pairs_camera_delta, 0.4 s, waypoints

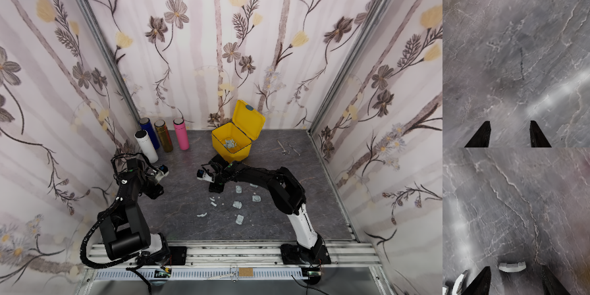R -49 205 954, -45 48 75, 19 -77 61, 53. L -308 210 883, 18 38 91, 83 44 -35, 41. Camera 897, 1 -63 -77

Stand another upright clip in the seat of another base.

R: position x=+2 y=+10 z=+5 rotation rx=-1.4 ry=+0.0 rz=-1.2 grip=+1 | L: position x=+0 y=+0 z=+0 rotation rx=+0.2 ry=+0.0 rz=+0.4 grip=+1
